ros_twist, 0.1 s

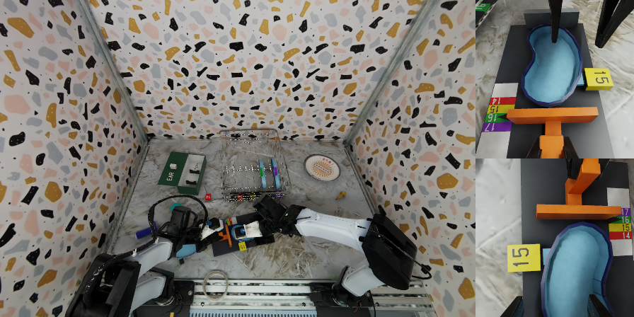R 181 6 66, 3 50 -86, 96 23 17, 50. L 183 129 56, 21 -82 -53, -97 -25 0, 16. Camera -110 67 870, 64 -1 -77, 1 -100 2

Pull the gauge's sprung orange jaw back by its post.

right_twist: {linear: {x: 0.045, y: -0.002, z: -0.008}, angular: {x: -0.06, y: 0.30, z: 0.01}}
right_gripper: {position: 0.077}
left_twist: {linear: {x: -0.012, y: -0.039, z: -0.011}, angular: {x: 0.01, y: 0.07, z: -0.11}}
left_gripper: {position: 0.001}
